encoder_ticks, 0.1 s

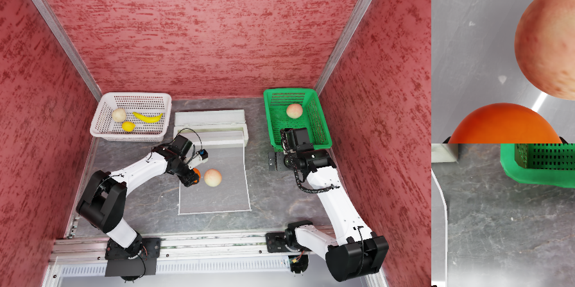R joints 9 64 60 -59 4 7, 264 -276 182, 46 0 -89, 2 -100 1, 90. L joints -33 96 61 -39 15 23, 269 80 60, 9 -36 -93, -85 -51 12, 62. Camera -115 -1 948, 52 -2 -85, -4 -100 0
2151,2781,2735,1378,2091,2127,90,1678,3140,2743,1608,2216,2307,62

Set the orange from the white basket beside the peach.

2151,2780,2735,1378,2091,2127,91,1680,3173,2717,1646,2229,2311,60
